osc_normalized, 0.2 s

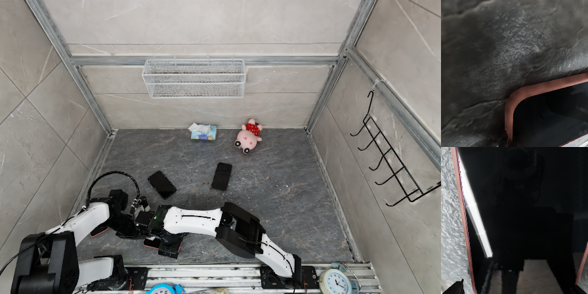R 114 111 25, -1 -1 -100, 98 -20 0, 73. L 144 245 19, -10 -41 -91, -17 -89 42, 5. Camera -117 -57 888, 64 -1 -77, -1 -100 0

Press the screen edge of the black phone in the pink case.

[-0.002, 0.003, -0.002, 0.005, 0.001, 0.001, -0.62, -0.004, 0.002, 0.000, 0.004, -0.002, -0.008, 0.93]
